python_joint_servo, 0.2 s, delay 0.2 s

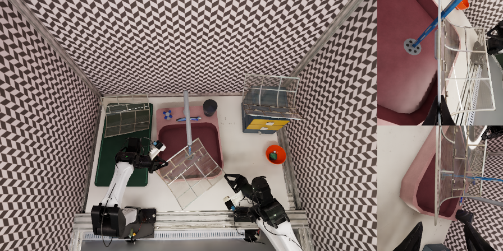R joints 24 29 33 -43 -23 -103, 165 -161 186, 49 65 -58, 42 41 81, 51. L joints -6 84 59 -58 55 33, 248 144 166, -2 -82 -57, -65 -42 63, 1. Camera 89 27 1150, 35 0 -94, -1 -100 0
right.servo_j([0.410, 0.502, 0.578, -0.749, -0.405, -1.799])
right.gripper.move(0.051)
left.servo_j([-0.103, 1.473, 1.037, -1.019, 0.960, 0.568])
left.gripper.move(0.001)

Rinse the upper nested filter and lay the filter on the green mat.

right.servo_j([0.406, 0.504, 0.576, -0.748, -0.418, -1.793])
right.gripper.move(0.052)
left.servo_j([-0.101, 1.476, 1.037, -1.028, 0.978, 0.569])
left.gripper.move(0.000)
